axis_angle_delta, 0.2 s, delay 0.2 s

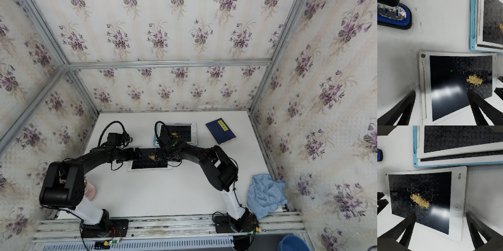R 347 43 36, 32 33 -89, 6 -94 -33, 90. L 357 228 37, 40 -30 -87, -1 -95 32, 90. Camera -125 -70 894, 63 -3 -77, -3 -100 1

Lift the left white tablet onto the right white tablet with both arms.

right position: 0.8 -1.8 -1.0; rotation: -0.73 -0.26 -0.63 4.0
left position: -1.0 1.4 -1.1; rotation: 0.59 0.62 0.52 3.8
